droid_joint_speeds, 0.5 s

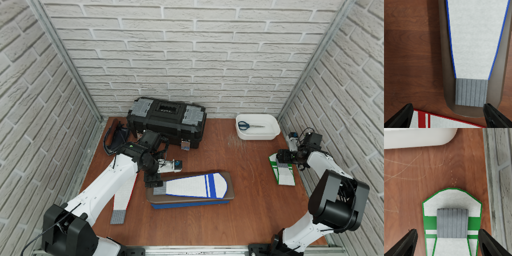R joints -26 101 67 -28 -11 -19, 393 -466 82, 50 -5 -87, -8 -100 1, 77. L joints -24 88 76 -64 9 64, 281 149 158, 14 -24 -96, -99 -3 -14, 82. Camera -44 44 864, 63 -4 -78, -3 -100 2

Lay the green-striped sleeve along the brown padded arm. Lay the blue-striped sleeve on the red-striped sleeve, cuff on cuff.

[0.00, 0.00, 0.00, -0.01, 0.00, 0.00, 0.17, 0.01, -0.02, -0.01, 0.02, 0.01, 0.01, 0.11]
